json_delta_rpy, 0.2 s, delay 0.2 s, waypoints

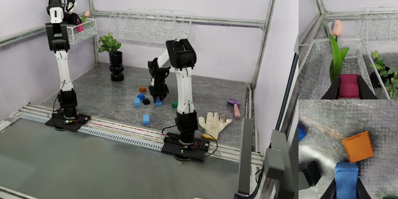R 291 -74 20, 20 13 -97, 54 -84 1, 31. L 457 501 385, 91 -12 -40, -12 -99 2, 31. Camera -901 -447 735, 82 29 -49, 33 -94 0

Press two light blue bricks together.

{"right": {"position": {"x": 0.0, "y": 0.0, "z": 10.0}, "rotation": {"roll": 0.0, "pitch": 0.1, "yaw": 0.1}, "grip": 0.15}, "left": {"position": {"x": 1.3, "y": -3.8, "z": -22.0}, "rotation": {"roll": 1.3, "pitch": 0.7, "yaw": -0.6}, "grip": 0.15}}
